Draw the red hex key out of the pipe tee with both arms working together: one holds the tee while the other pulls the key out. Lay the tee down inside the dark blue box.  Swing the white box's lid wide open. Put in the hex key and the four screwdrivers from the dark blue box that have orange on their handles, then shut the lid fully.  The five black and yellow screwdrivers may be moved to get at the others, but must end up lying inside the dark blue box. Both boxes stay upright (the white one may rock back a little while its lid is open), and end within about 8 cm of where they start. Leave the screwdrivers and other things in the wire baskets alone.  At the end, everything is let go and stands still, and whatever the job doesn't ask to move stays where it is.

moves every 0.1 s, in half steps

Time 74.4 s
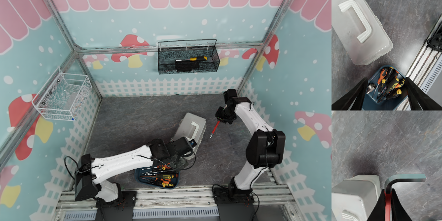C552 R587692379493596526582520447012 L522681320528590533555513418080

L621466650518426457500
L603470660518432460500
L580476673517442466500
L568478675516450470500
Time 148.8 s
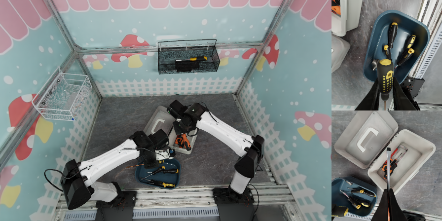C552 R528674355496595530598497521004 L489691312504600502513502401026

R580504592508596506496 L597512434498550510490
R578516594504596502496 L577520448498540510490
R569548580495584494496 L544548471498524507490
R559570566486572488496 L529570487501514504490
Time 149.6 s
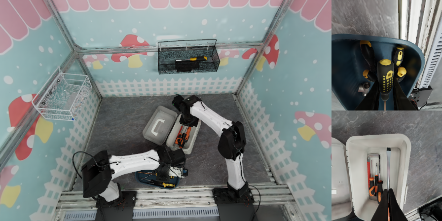C552 R543695369521597514591485462004 L500710303497600499491499400026

R526618499493506493496 L518556505504504496490
R519598510 L515546505504504496490
R512574519507504502496 L510532502
R510562518507502502497 L503522500
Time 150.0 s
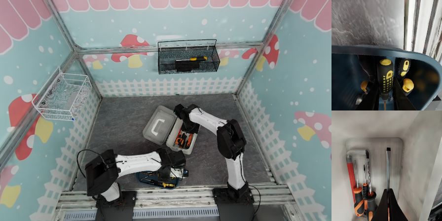C552 R547709367525596510590481461004 L502715303500600500491500400026

R512554516507502502497 L500512497501504501514
R514552512 L497512497500504503509
R515548511 L493490495500502506508
R514542509 L493468495
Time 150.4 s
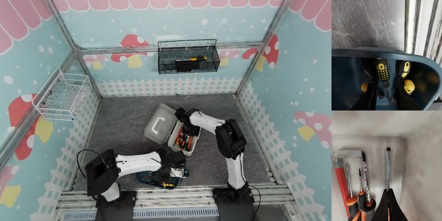C552 R549717367524597511590482460004 L503715304501600501490501400036

R509528510 L492422500
R508518509 L493384504500500500500
R507510510501500499514 L481378533493488490465
R509510508500500497514 L463394557487476482465
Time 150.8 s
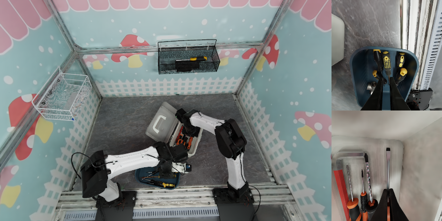C552 R549718367523597512590484459011 L505700308507600501494502400008

R508486506500500497512 L444420590476460476485
R510464505 L445434603471454467500
R510410505 L454430611468452459500
R511360503501498499500 L465424614469454450500
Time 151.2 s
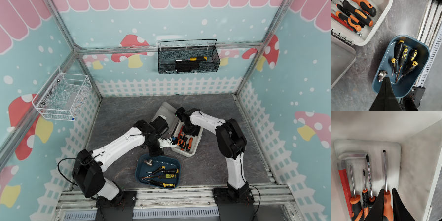C552 R548713368523597512590483459017 L494689329522597495525490404000

R520334498507496502500 L474422618468454446500
R533330489508496500500 L475430619465454443500
R574368471506488500500 L477438618462452440500
R604404466503482500500 L478438619464450439500
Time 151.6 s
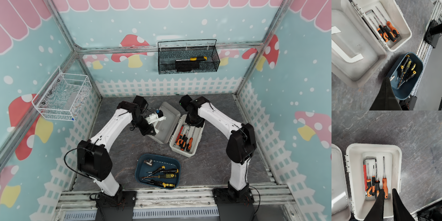C552 R552689369518596520591491461017 L486679353548587495548469418000

R644448460501474499500 L479448623462446437500
R661474461501466501500 L482458629464444436500
R659492468505456506500 L480480633463440434500
R650496478509450510500 L480496642463438434500
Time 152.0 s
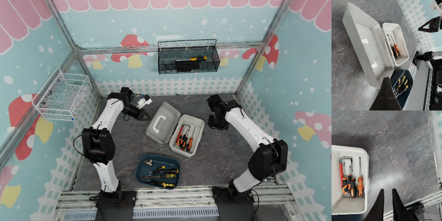C552 R581685360515597520594492468017 L479677375571571502559443443000

R631494490516448512500 L478520649467438436500
R615494496518446514500 L476534656472438436500
R576494504516452509500 L484546644478444442500
R546496510515456508500 L492558628480450445500
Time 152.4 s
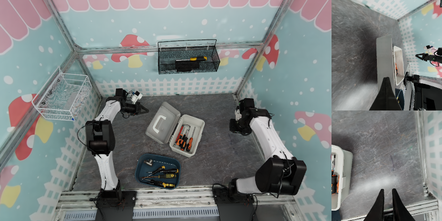C552 R603684356507597525598498481017 L474686396583553518556421473000

R511496515512466505500 L515566591487464455500
R494496514510474505500 L532570563493474466500
R491494514508484503500 L549568531501486477500
R494494511507490502500 L562562515508494485500
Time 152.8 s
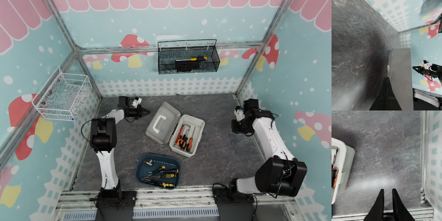C552 R604685357502596527600500492017 L477700403586543527547413489000

R495494510507494502500 L559550506510500491500
R495494510507496502500 L545540505510498493500
R497496508507498502500 L521522511510498496500
R500496506 L509510510509498498500
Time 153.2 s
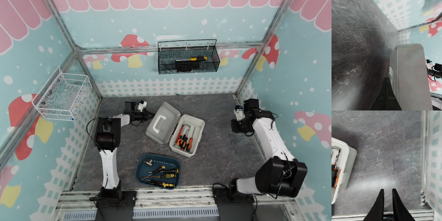C552 R603684358501595530600501495017 L484706402588540527545412487000

L504506513507498499500
L502508509
L501510507
L501512504
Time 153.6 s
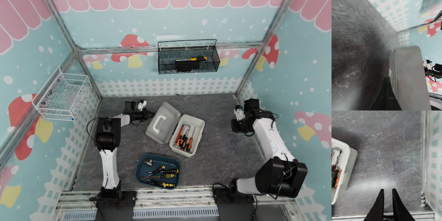C552 R603684359501595531600501495017 L484706403587539529544412485000

L501512501
L500510500
L501506499
hold
